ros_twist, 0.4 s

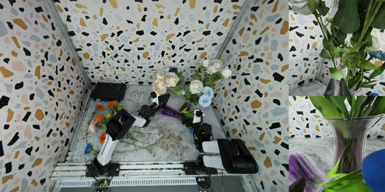R 322 -283 140, 99 15 -7, 15 -99 -7, 93. L 382 -116 277, 49 -74 46, -87 -42 25, 6. Camera -130 61 881, 64 -2 -76, -2 -100 1

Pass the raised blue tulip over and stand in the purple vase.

right_twist: {linear: {x: 0.008, y: -0.030, z: -0.006}, angular: {x: -0.03, y: 0.02, z: -0.03}}
right_gripper: {position: 0.093}
left_twist: {linear: {x: 0.001, y: 0.002, z: 0.003}, angular: {x: 0.00, y: 0.00, z: 0.00}}
left_gripper: {position: 0.006}
